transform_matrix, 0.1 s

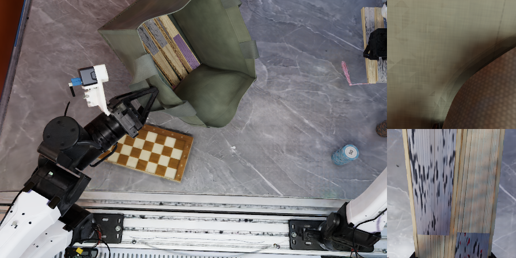R 444 -427 114, 27 -1 -96, 0 -100 1, 50. L 256 120 252, 72 -70 -2, -43 -47 77, 18. Camera -2 22 817, 31 2 -95, 3 -100 -1
right matrix: 0.962 -0.002 0.274 0.444 0.002 -1.000 -0.013 -0.427 0.274 0.013 -0.962 0.114; gripper: 0.050
left matrix: 0.550 -0.427 0.718 0.256 0.545 -0.468 -0.696 0.120 0.633 0.773 -0.025 0.252; gripper: 0.018

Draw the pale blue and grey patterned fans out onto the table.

right matrix: 0.983 -0.001 0.184 0.439 0.000 -1.000 -0.002 -0.434 0.184 0.002 -0.983 0.061; gripper: 0.008
left matrix: 0.550 -0.428 0.718 0.256 0.544 -0.468 -0.696 0.120 0.634 0.773 -0.025 0.252; gripper: 0.000
